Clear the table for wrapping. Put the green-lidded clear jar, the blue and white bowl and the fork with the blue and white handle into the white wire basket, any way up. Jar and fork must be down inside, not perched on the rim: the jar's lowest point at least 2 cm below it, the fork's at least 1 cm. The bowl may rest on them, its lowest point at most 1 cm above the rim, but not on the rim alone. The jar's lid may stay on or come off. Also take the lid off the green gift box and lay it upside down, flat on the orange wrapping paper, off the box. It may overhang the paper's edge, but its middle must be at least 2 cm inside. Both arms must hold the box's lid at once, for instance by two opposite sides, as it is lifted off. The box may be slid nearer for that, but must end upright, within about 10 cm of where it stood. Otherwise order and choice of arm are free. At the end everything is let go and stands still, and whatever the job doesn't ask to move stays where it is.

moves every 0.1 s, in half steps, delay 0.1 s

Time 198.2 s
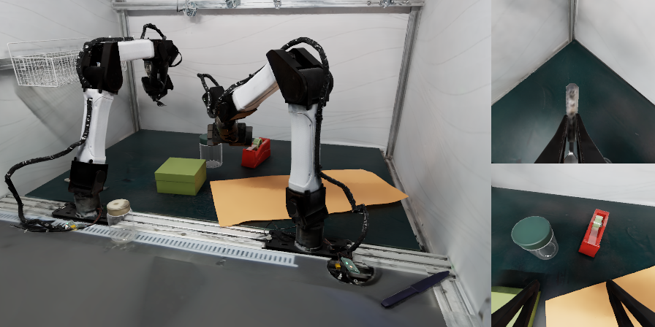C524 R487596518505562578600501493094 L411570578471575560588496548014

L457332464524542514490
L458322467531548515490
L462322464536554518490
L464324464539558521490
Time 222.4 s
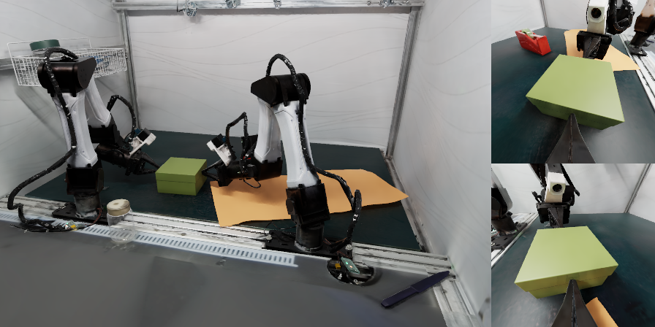C524 R463614498409524533534500594000 L430614504593537503504496400000

R472472489510488508500 L516486492497506488500
R472472489510488508500 L514486492497506490500
R472464489512488507500 L516476490503506489500
R472454487515488509500 L516468490510506489500
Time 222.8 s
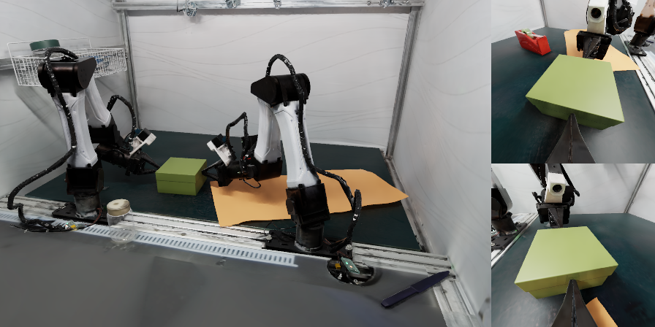C524 R463614498409524533534500594000 L430614504593537503504496400000

R472440487517488510500 L516452490520508489500
R473424484521488511500 L517444485526508489500
R473412484524486514500 L516442481528508489500
R473408482526486514500 L515444479528508487500
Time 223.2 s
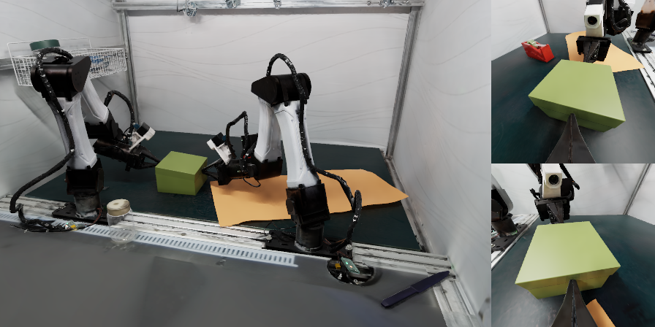C524 R463611499409523533534499594000 L431608505593536507504510401000

R474414478524486512500 L517454479513510486500
R473418474524486512500 L520464480500514485500
R476428473521488511500 L524476488493518487500
R478436473521492509500 L526482497491522488500
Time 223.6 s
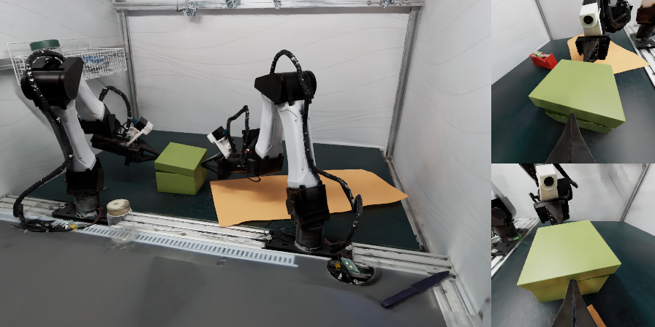C524 R463606499408520534534496594000 L431603506593535511503521402000

R478444471519492510500 L532488502491524490500
R475448469519492508500 L532490502492526492500
R474450472517492508500 L533490502494526491500
R473448474519492508500 L533490502494526493500
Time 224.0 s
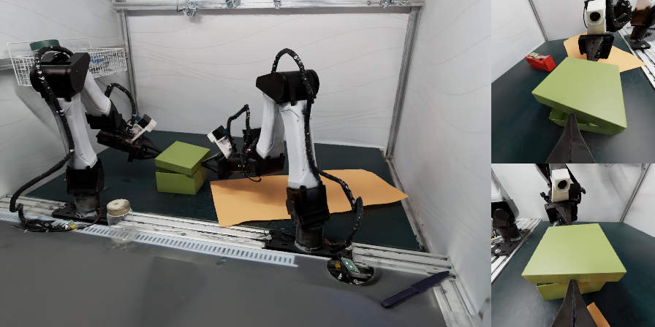C524 R464605496408520535534495594000 L433603510593535502496519402000

R474456478516492506500 L529502492494522493500
R478466485514494507500 L527514485492518494500
R482476494512496505500 L520524474486514493500
R488482501509500504500 L518528473480512495500
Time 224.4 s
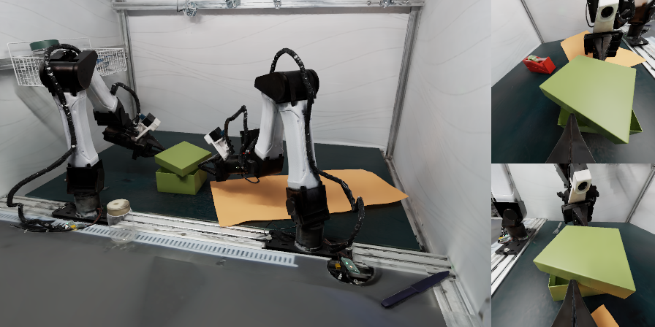C524 R461606492407520530530496595000 L435604513593536497489520403000

R489486507509502504500 L516524475480510495500
R490492511509504502500 L516518475480508495500
R492496508507502502500 L515512479484508496500
R493496504506502500500 L512510484489506497500
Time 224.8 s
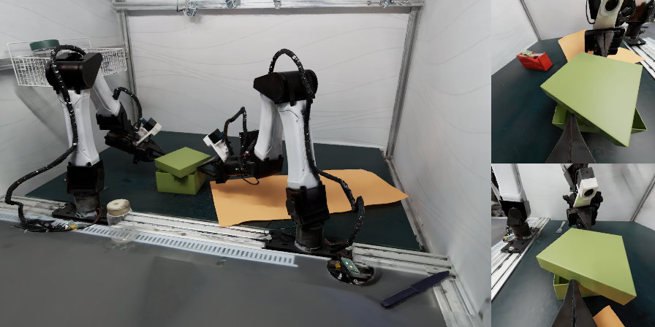C524 R461607491406521528528498596000 L435608513593536494488516402000

R494496500504500501500 L510508491493506498500
R494500493502498499500 L508508498498504501500
R501500489 L501506502498502501500
R509500485500502500500 L496508507500498500500
R512500482 L492508510
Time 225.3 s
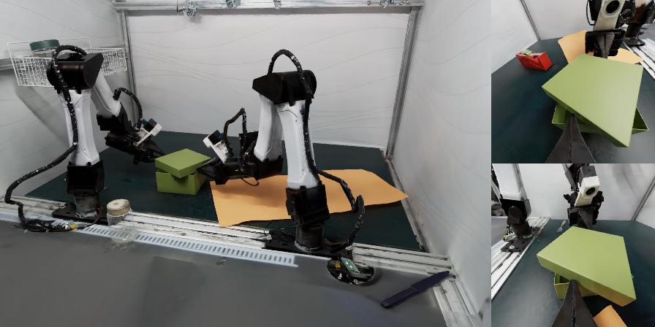C524 R461608490406521527528498596000 L435608513593535494488515402000

R514498482 L489508513498494501500
R529476486527496499500 L490506511
R545454490552488501500 L490508511
R563458521582486497500 L492508508
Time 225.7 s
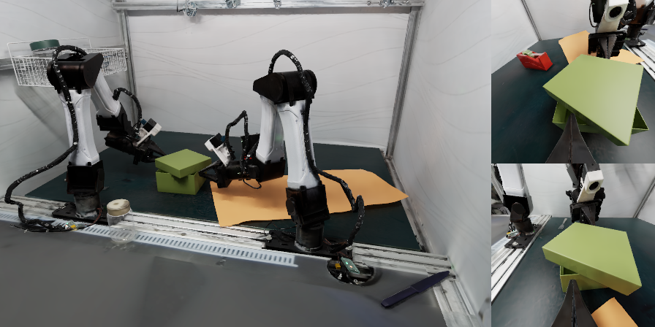C524 R463609488406522528527496596000 L435608514594535494489515402000

R568472548601484492500 L494506508
R559494553612478487500 L494508508
R543502547618470484500 L494508508
R527496524622458485520 L496506507
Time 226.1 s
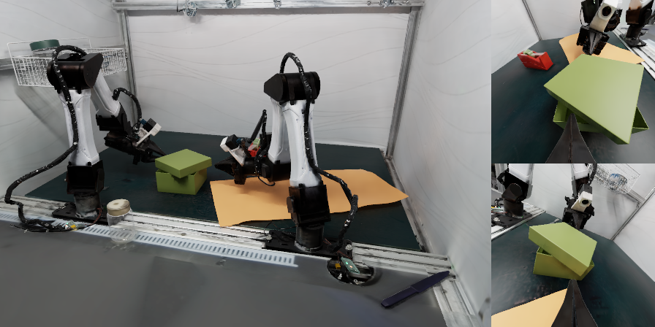C524 R475607498406513532523455586000 L435608514594535495489515402000

R517490508624452484520 L496506507
R509490494621448489534 L497506505
R505492486616446493520 L499504504
R499500490600452497530 L499504504
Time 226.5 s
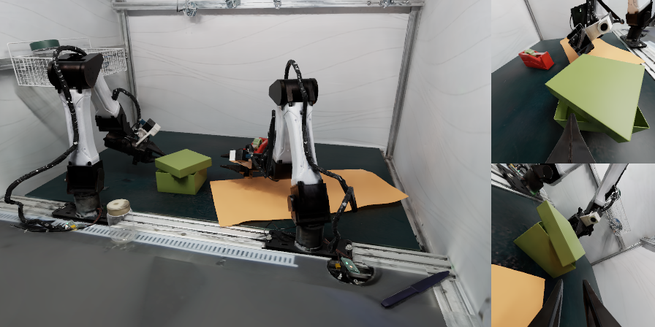C524 R478606503402504517504412547034 L434608514594534495490514401000

R497504495587460500521 L499504502
R485512489558470501531 L499504502
R478514485537476501521 L499504502
R481510482518486499511
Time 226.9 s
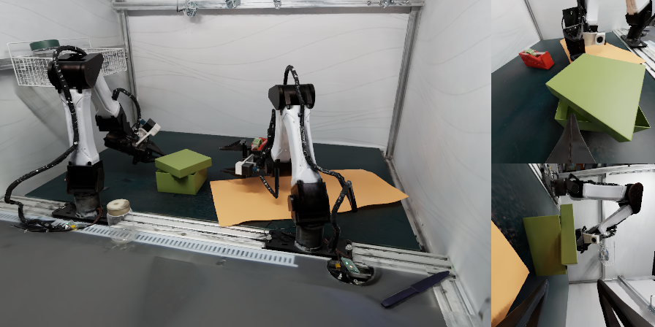C524 R477606504400501500499400506074 L434608515594534496490514401000

R486508487506490500500
R494510491
R498510494496498499500
R498508494493498498500
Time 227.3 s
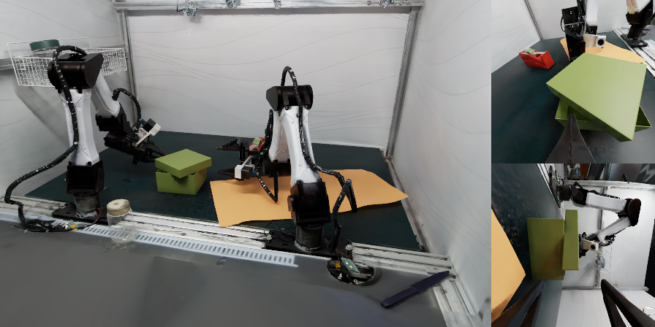C524 R475606503400501495499400497079 L434609515594535496490514401000

R498508494491500498500
R498506494491500498500
R499500496
R499500496 L501496498
